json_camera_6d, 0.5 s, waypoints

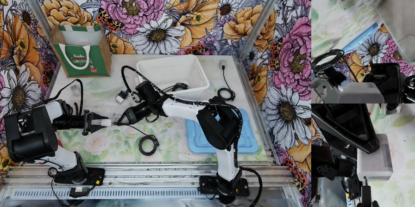R -154 83 803, -86 47 17, 18 -3 98, 8. L -223 82 818, 91 4 41, 8 -99 -7, 34. Camera 844, 2 -55 -83
{"right": {"position": [-0.154, 0.083, 0.803], "rotation": [-0.470, -0.881, 0.057, 0.179, -0.032, 0.983], "gripper": 0.008}, "left": {"position": [-0.223, 0.082, 0.818], "rotation": [-0.401, -0.100, 0.911, 0.079, -0.994, -0.075], "gripper": 0.034}}

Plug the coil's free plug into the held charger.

{"right": {"position": [-0.154, 0.083, 0.803], "rotation": [-0.471, -0.880, 0.056, 0.178, -0.032, 0.984], "gripper": 0.000}, "left": {"position": [-0.219, 0.081, 0.817], "rotation": [-0.393, -0.101, 0.914, 0.087, -0.994, -0.072], "gripper": 0.000}}
